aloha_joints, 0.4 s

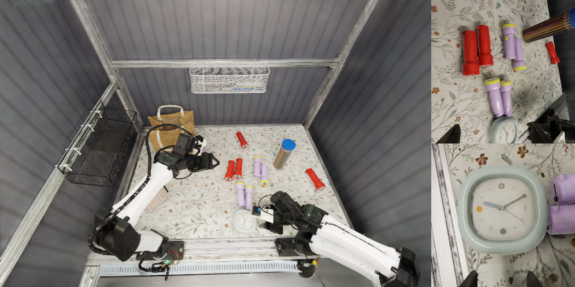R joints 45 39 23 -45 -15 -27, 93 -144 73, 12 51 -85, 97 -24 0, 38. L joints -27 80 72 -43 27 -31, 295 72 239, 30 -66 -69, -22 -75 62, 60. Camera -120 57 903, 62 -1 -78, -2 -100 -1
[-0.467, 1.391, 1.259, -0.744, 0.468, -0.534, 0.66, 0.779, 0.685, 0.401, -0.791, -0.263, -0.463, 0.42]

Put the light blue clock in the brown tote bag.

[-0.529, 1.321, 1.050, -0.609, 0.610, -0.623, 0.65, 0.779, 0.685, 0.401, -0.791, -0.263, -0.463, 0.41]
